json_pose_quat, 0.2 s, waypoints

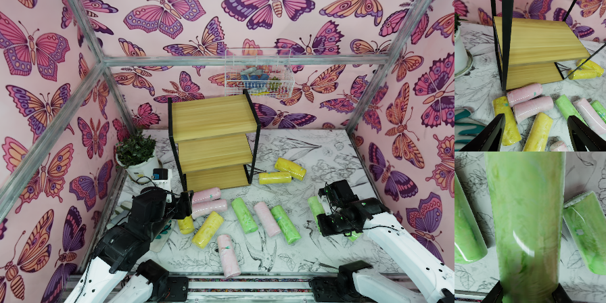R 175 -268 95, 22 1 -98, 14 -99 2, 39. L 218 220 252, 83 -25 -50, -14 -96 25, 66. Camera -129 66 867, 64 1 -77, 0 -100 -1
{"right": {"position": [0.175, -0.268, 0.095], "rotation": [0.002, 0.991, 0.071, 0.112], "gripper": 0.039}, "left": {"position": [0.218, 0.220, 0.252], "rotation": [0.142, 0.867, 0.000, 0.477], "gripper": 0.066}}

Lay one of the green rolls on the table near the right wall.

{"right": {"position": [0.194, -0.281, 0.107], "rotation": [-0.006, 0.991, 0.070, 0.112], "gripper": 0.000}, "left": {"position": [0.221, 0.214, 0.245], "rotation": [0.119, 0.870, 0.026, 0.478]}}
